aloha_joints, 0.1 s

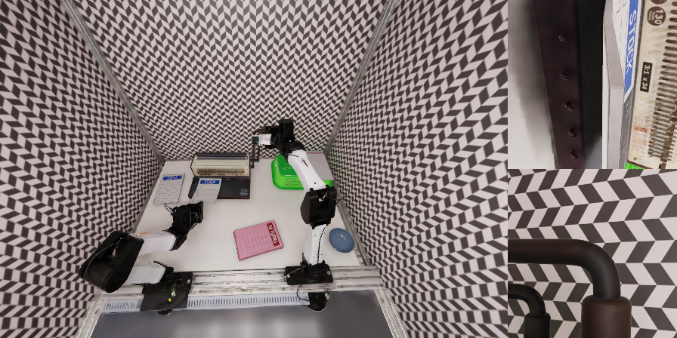R joints 10 113 114 -20 -15 -85, 576 -153 344, 85 42 -33, 36 -1 93, 55. L joints -22 80 15 41 -9 -97, 335 197 86, 89 -20 -40, 40 -3 91, 2. Camera -126 -61 883, 65 -3 -76, -5 -100 0
[-0.391, 1.389, 0.257, 0.722, -0.157, -1.693, 0.03, 0.182, 1.977, 1.988, -0.343, -0.263, -1.491, 0.61]

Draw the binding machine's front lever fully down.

[-0.329, 1.458, 0.268, 0.790, -0.126, -1.677, 0.00, 0.171, 2.070, 2.099, -0.355, -0.271, -1.492, 0.61]
